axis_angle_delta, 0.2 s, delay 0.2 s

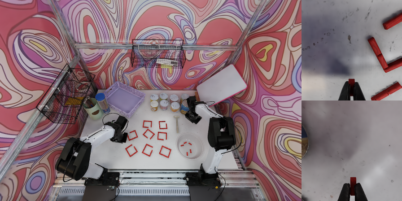R 380 -309 55, 15 -22 -96, -75 -66 4, 6. L 233 220 31, 11 0 -99, -12 -99 -2, 6. Camera -101 17 896, 63 0 -78, 0 -100 1

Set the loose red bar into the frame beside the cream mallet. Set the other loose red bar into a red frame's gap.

right position: -0.1 5.4 3.6; rotation: 0.06 -0.02 1.00 15.0; gripper: 0.0
left position: 2.1 -1.2 1.5; rotation: -0.02 0.00 -1.00 17.0; gripper: 0.0
